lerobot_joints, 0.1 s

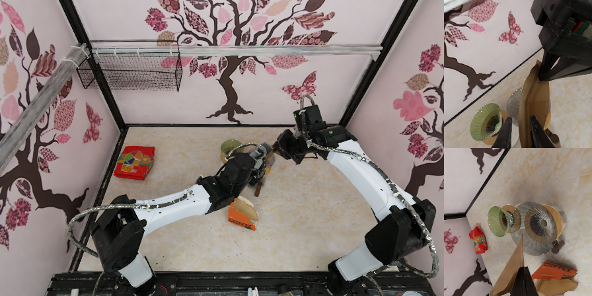R joints 20 90 88 -52 -12 57, 371 -135 260, 49 40 -78, -39 -70 -60, 1. L joints -55 91 66 7 -23 13, 335 -59 265, 82 -49 -29, -56 -75 -34, 18. Camera -152 57 885, 65 0 -76, 0 -100 0
{"right_j1.pos": 19.8, "right_j2.pos": 89.6, "right_j3.pos": 88.4, "right_j4.pos": -51.7, "right_j5.pos": -12.2, "right_j6.pos": 57.2, "right_grip.pos": 1, "left_j1.pos": -55.0, "left_j2.pos": 91.3, "left_j3.pos": 65.5, "left_j4.pos": 7.4, "left_j5.pos": -22.7, "left_j6.pos": 13.3, "left_grip.pos": 19}

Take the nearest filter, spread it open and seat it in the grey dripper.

{"right_j1.pos": 19.8, "right_j2.pos": 89.6, "right_j3.pos": 88.4, "right_j4.pos": -51.7, "right_j5.pos": -12.2, "right_j6.pos": 57.2, "right_grip.pos": 0, "left_j1.pos": -54.5, "left_j2.pos": 92.4, "left_j3.pos": 65.5, "left_j4.pos": 8.5, "left_j5.pos": -21.6, "left_j6.pos": 13.5, "left_grip.pos": 18}
